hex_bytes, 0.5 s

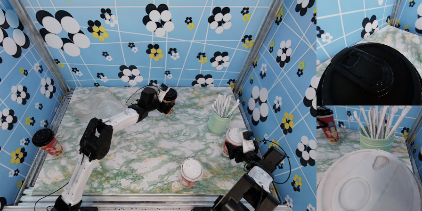R 361 756 403, -25 36 90, 96 -2 28, 78. L 51 759 672, 67 39 63, 69 -1 -73, 90. Camera 885, 0 77 64, 100 0 0

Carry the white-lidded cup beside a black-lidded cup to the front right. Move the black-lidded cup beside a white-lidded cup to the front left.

7B880280F8157EE8482CB800800800800800800001
